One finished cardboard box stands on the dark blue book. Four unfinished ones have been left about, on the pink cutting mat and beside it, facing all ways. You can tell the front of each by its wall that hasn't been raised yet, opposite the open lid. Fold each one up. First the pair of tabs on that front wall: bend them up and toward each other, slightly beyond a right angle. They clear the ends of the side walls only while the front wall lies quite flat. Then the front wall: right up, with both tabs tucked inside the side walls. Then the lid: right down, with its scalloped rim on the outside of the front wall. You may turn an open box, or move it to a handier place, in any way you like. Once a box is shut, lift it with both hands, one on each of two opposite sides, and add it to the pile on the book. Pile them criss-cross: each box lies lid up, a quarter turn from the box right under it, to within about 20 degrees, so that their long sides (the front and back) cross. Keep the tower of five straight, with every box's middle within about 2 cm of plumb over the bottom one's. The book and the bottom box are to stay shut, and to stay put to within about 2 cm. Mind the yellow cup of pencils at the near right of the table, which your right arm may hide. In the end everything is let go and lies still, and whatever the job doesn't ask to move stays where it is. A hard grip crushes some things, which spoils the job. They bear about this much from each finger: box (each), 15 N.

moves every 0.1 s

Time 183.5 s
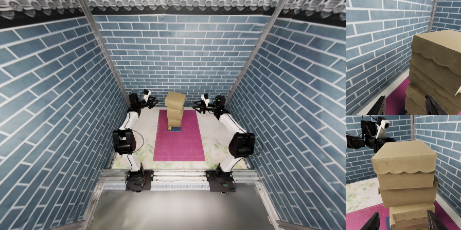C549 R543635394405511528529510595056 L470637413583507555555491417050

R502486495507501500500 L493483502507496502500
R502486495507501500500 L492484502507496502500
R502488495506501500500 L492484503507496502500
R502492498505501500500 L493484503507496502500
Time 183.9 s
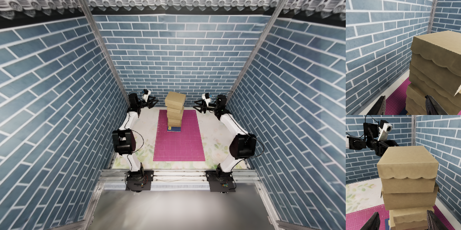C549 R543631392405509529529505595056 L469635413583506556556493417050

R502499500 L494487503506497502500
R501504503 L497492502504497501500
R500506502 L498498502
R500504502 L499502502
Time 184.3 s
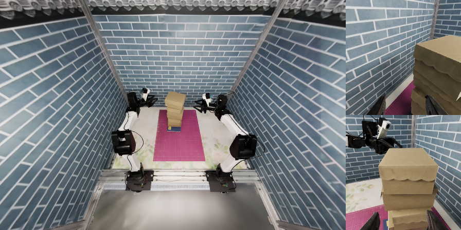C549 R544631392405508529530503595056 L468632414581504558558498419050

R500503502 L500504501
R500502502 L501505500
R500502502 L501505500
R500502502 L501505500
R500502502 L501505500
R500502502 L501505500
R500502502 L501505500
